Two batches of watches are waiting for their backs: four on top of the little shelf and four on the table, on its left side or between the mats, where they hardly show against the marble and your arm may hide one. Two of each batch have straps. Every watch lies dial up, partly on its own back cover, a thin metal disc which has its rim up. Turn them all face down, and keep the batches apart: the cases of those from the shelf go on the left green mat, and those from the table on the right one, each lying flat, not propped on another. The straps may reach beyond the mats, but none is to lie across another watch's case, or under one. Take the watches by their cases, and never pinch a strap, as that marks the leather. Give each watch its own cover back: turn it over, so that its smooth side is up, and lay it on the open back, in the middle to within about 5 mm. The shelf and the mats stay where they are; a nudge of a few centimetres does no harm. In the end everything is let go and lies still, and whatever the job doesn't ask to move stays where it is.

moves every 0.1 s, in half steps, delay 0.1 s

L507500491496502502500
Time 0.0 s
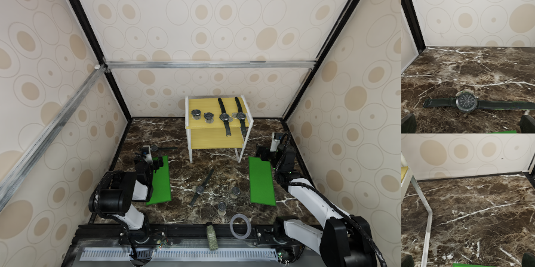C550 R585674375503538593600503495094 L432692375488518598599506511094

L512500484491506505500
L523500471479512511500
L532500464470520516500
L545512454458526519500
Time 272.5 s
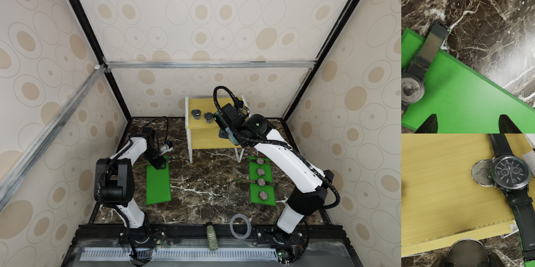C550 R532636367504567574598509485038 L449702360526596509570488430055

R457458477509502557500 L554450479517498462500
R449454478510502561500 L558440477519500457500
R441454477510502567500 L560434477522500453500
R446454485511502559500 L550446478517498460500
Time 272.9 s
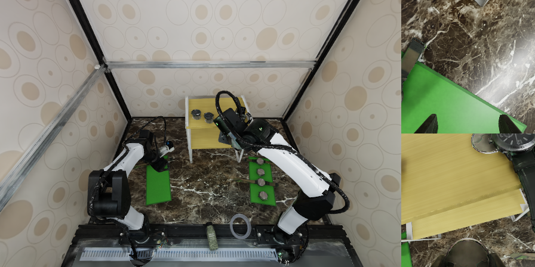C550 R529640360496573569596521483038 L456696354542589515567480429055

R443454481510502563500 L551436476519500455500
R437450482509502569500 L558428477520500451500
R444450487510502561500 L548442480517500460500
R440448485510502565500 L551432476521500455500
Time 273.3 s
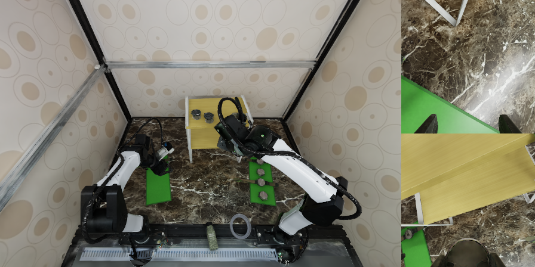C550 R526644354486576564592533481038 L462689348557580521564473428055

R435448482509502569500 L555424475522500451500
R442448487510502561500 L546436480517500458500
R438442484508500566500 L550426478519502455505
R431442482507502572500 L551420476520502451505
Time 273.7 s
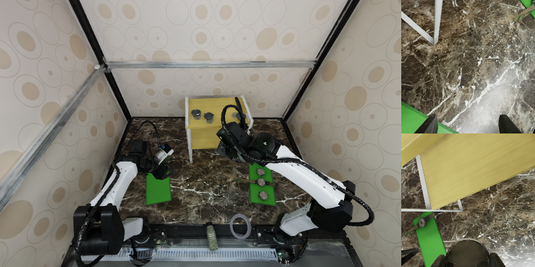C550 R523647349476576560586545478038 L467682344569568527560468427057

R438444488510500563500 L544434478517502458500
R436440484508500566500 L547422476520504453500
R432436484507500570500 L553414475522504451500
R438436488508500564500 L546428478519504457500
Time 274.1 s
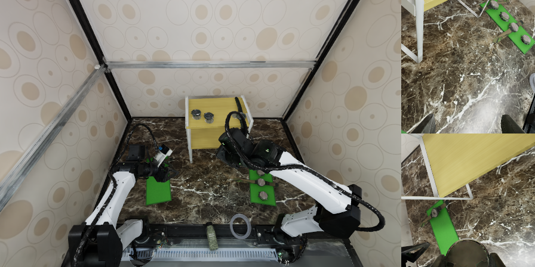C550 R520651344465575556579556474038 L472676339579553532556462426060

R438434488506500568500 L549416474521506455500
R436430488507500572500 L551408476522506451500
R440430491508500566500 L543422476519506459500
R440424491506500568500 L547410474523506455500
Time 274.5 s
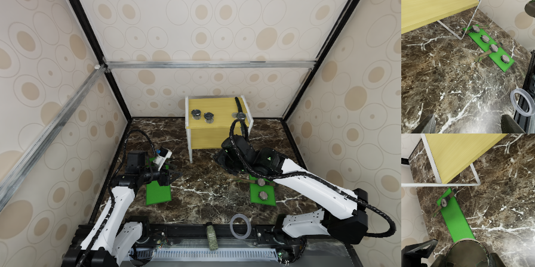C550 R518655339455573552570564469038 L478669334587535535549457424060

R437420492507500572500 L549400476524504453500
R443422495508500566500 L542416479521506459500
R443418493506498568500 L540408481521502461500
R441412495505498572500 L537400487526498463500
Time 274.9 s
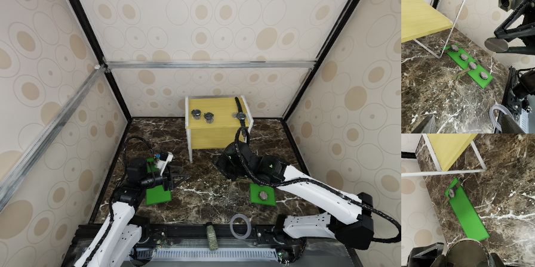C550 R515657336446569548560572465038 L485661330592518535539454420060

R447412498508498566500 L531420490522498469500
R449410498506498568500 L526424495519496475500
R448404500507500570500 L522426499518494482500
R452406502508500566500 L522432497518496486500
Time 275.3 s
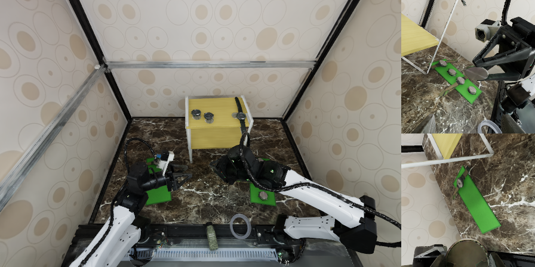C550 R512659333436563544548578460038 L490655327594508534533452419060

R454404502508498566500 L522436499519496490500
R454400506508498566500 L519434506519494490500
R456400503510498563500 L519434508519494490500
R461396507511500559500 L513432508521494489500
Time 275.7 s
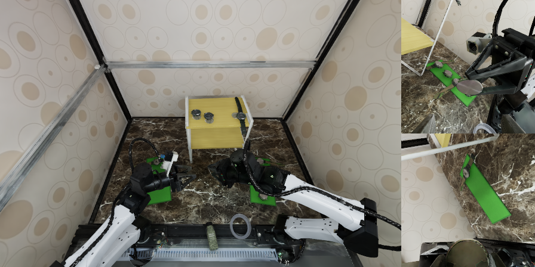C550 R510660331429557541538581455038 L494655327594509534533451420060

R461394509515500555500 L511434509521494489500
R463394509516500550500 L513434508523496487500
R465398506516500548500 L517434508523498487500
R467400506516500546500 L515434510523498487500
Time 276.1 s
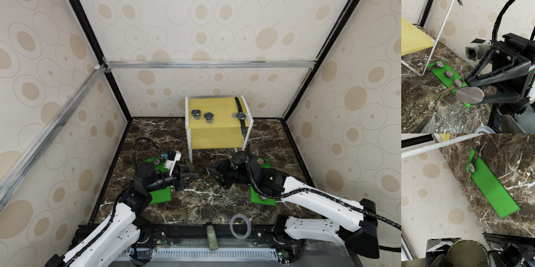C550 R509660331426553541532582452038 L496655328593510535535451420060

R468400506518498544500 L509432507523498487500
R470398506519498540500 L504426503522498485500
R472398505519498540500 L502426500524498485500
R473400507519498538500 L502428500522500485500
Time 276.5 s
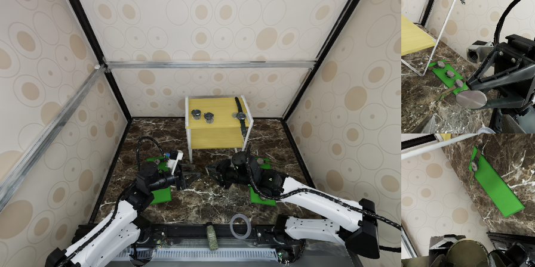C550 R508660331425551541529582452038 L497655329593510536536451421060

R475400507519498538500 L502428498522500485500
R475400507519498538500 L502430498522500485500
R475406507518498534500 L502436498521500487500
R477418507516498530500 L500458498515500492500
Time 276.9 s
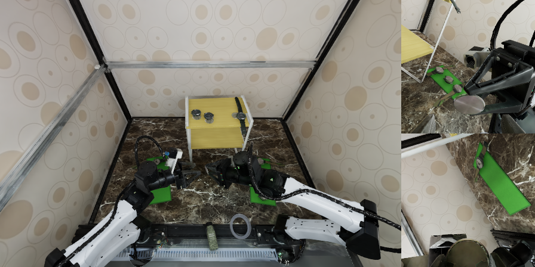C550 R507656330422546542525585453038 L498650329593505536534454418060

R481432508515500524500 L500476500509500495500
R483442510513500521500 L500492500
R487450510510500517500
R491462509508502513500
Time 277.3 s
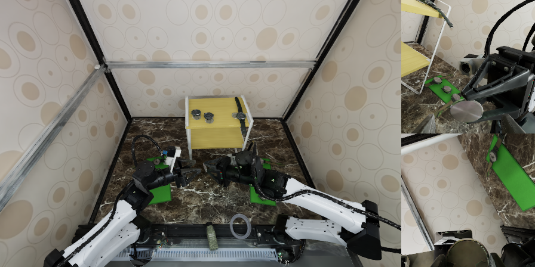C550 R505650331418538543518588457038 L498646329593500536533457416060

R497478506505502507500 L500506500
R500494504 L500506500
L500506500
R502506500 L500506500
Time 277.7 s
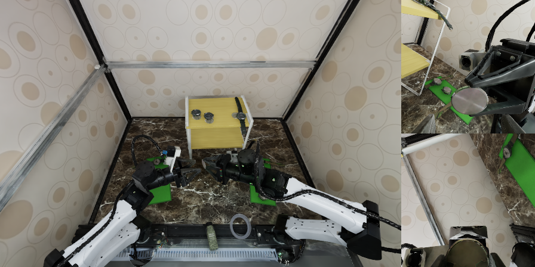C550 R504647331417534544515590459038 L498646329593500536533457416060

R502506500 L500506500
R502506500 L500506500
R502506500 L500506500
R502506500 L500506500
R502506500 L500506500
R500506500 L500506500
R500506500 L500506500
R500506500 L500506500
R500506500 L500506500
R500506500 L504504501
R500506500 L510504503
R500506500 L519504504
R500506500 L523502507
R500506500 L519498510
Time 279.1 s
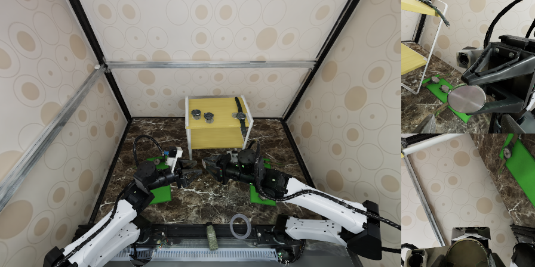C550 R504647332417534544515590459038 L500648328594502534531456416060

R500506500 L516488512504496498500
R500506500 L514480512508496497500
R500506500 L516476512508496497500
R500506500 L516474512509496495500
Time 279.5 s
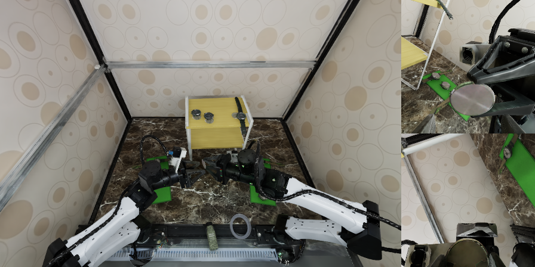C550 R504647332417534544515590459038 L502650329594505535533454418060

R500506500 L516468512509496495500
R500506500 L509466509511498493495
R500506500 L505464507511498493495
R500506500 L503462506511498493500
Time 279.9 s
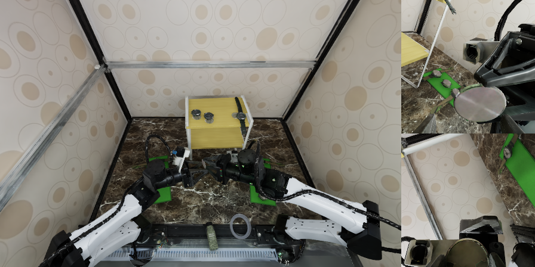C550 R504647332417534544515590459038 L504651330593506535534454418056

R500506500 L501466506511498493500
R500504500 L500466504509498495500
R500504500 L502468504509498495500
L502472504507498495495
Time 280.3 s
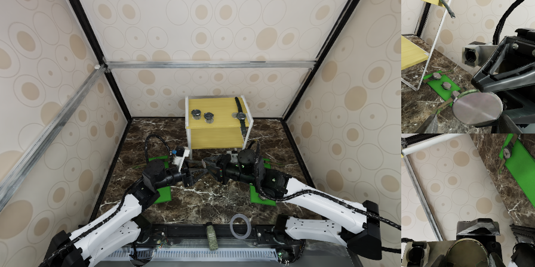C550 R504647331417534544515590459038 L504649331593504536534455417055

L502484502506500497495
L500494502504500500494
L500500500502500500494
L500500500500500500494
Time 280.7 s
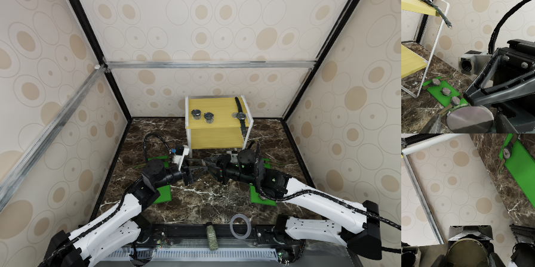C550 R505647331417534544515590459038 L505647331593502536533457416047

L500500500500500500494
L500502500500500500494
L500502500500500500494
L500502500500500500494
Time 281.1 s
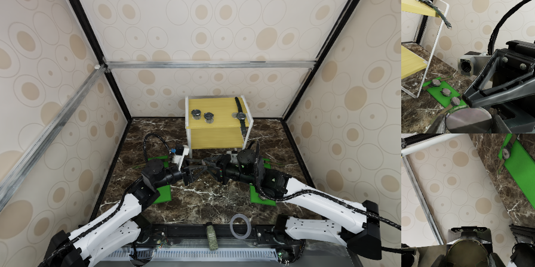C550 R505647331417534544515590459038 L504647331593502536533457416040

L500502500500500500494
L500502500500500500495
L500502500500500500495
L500502500500500500507
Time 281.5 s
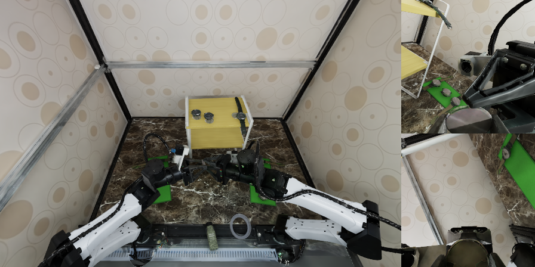C550 R505647331417534544515590459038 L504647331593502536533457416039

hold
hold
hold
R500500500500498500514
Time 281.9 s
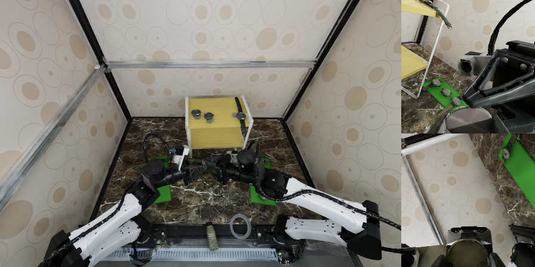C550 R505647332417534544515590459038 L505647331593502536533457416039

R500500500500498500511
R500500500500498500506
L500504500
L500506500
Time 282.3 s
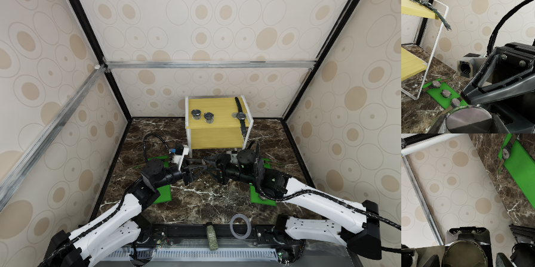C550 R504648331417534544515590459050 L505646331593501536533457416039

L500506500
R514498498 L489506495
R528496499 L481506492
R545490503503502496500 L467510490497500504500
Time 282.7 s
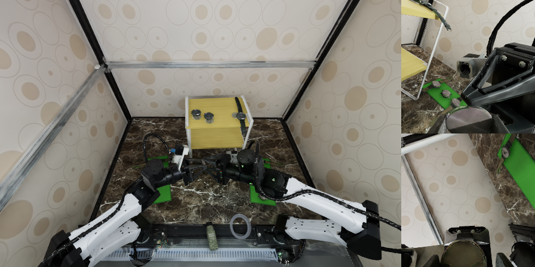C550 R505648331417535543516589458050 L504646331593500537533458416039

R557484503505502493500 L455518492495502507500
R554478511510502481500 L450540506488502518500
R547476518512502468500 L454560520481506527500
R539470525517504458500 L455572530474508535500
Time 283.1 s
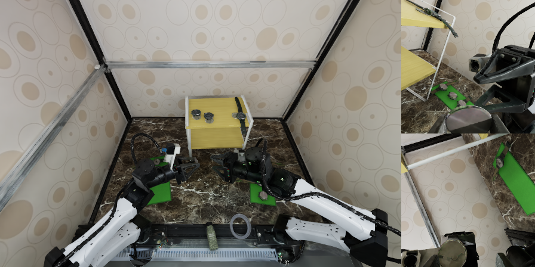C550 R513647334421540546522589459050 L495646333591503541539460417039

R538468532518504451500 L456566534473510540500
R533486524515504460500 L472544516481512529500
R540492527513508458500 L471544510481512529500
R544492529514508454500 L465554512480512531500
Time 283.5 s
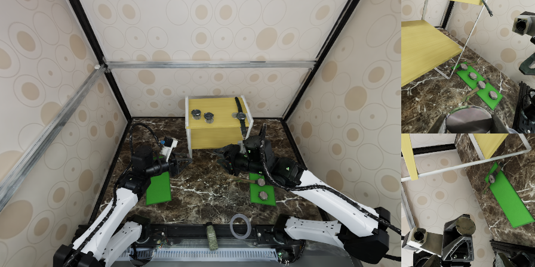C550 R516643338429551549538586465050 L489655341589523540546458422039

R536484528513508462500 L469538512483510524500
R540476531517508462500 L464542517483508526500
R546478531517510456500 L461554513478508531500
R540480527513510462500 L469536508483508524500
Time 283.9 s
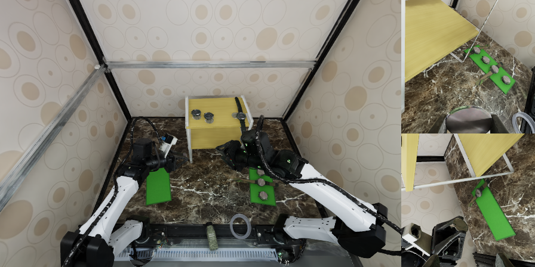C550 R520641342441560554552579469050 L482661348584539539553461425039

R542476529515510460500 L463540513481506527500
R548480530517510456500 L458550515477506529500
R541480525513508462500 L463542513479502525500
R544476529515510460500 L458548517479502529500
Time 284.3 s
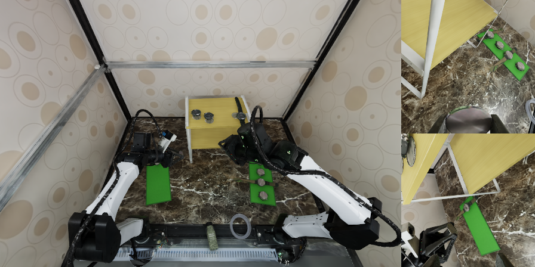C550 R523638346453565559565571473050 L476666355578552535557464427039

R548476530516512454500 L453550514478502531500
R542476527515510462500 L459540513481502525500
R546476529515510458505 L454546516477500529500
R552476530516512454505 L451550514476500531500
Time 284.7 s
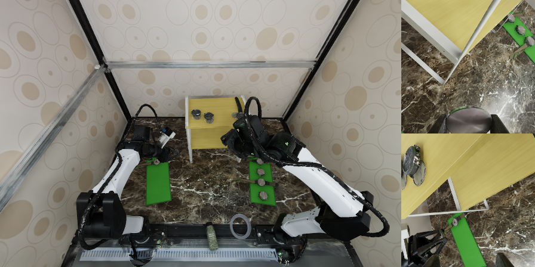C550 R527635351466569564575561474051 L470673360570564532562468428039

R545474525513510460500 L459538511479500525500
R548474528515510458500 L453546512477498527500
R554474530516512452500 L449550510474498531500
R547476524513510460500 L457540507477498525500
